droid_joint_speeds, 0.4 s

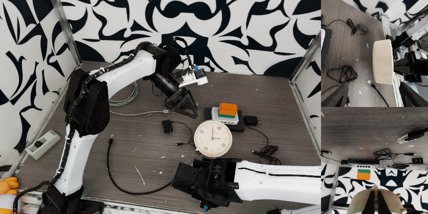R joints 78 78 45 -50 50 -102, 177 -116 113, 76 -11 -64, 9 99 -6, 6. L joints -31 125 116 -73 60 43, 304 -51 199, -40 -77 -50, -83 7 55, 79. Camera -130 4 723, 64 8 -77, 13 -99 0

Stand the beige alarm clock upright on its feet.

[0.00, 0.01, 0.01, -0.01, 0.00, 0.01, 1.00, 0.00, 0.00, 0.00, 0.00, -0.01, -0.01, 0.15]
